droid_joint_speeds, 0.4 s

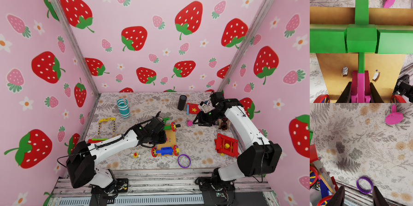R joints 5 86 82 -75 -24 8, 287 -214 204, 16 44 -88, 0 -90 -44, 41. L joints -53 83 62 -34 6 -52, 212 -3 149, 26 -52 -81, -13 -85 50, 24. Camera -132 66 863, 67 -2 -74, -2 -100 1

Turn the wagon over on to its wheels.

[-0.02, 0.23, 0.20, -0.10, -0.28, 0.49, 0.63, -0.13, -0.28, -0.48, 0.82, -0.08, -0.20, 1.00]
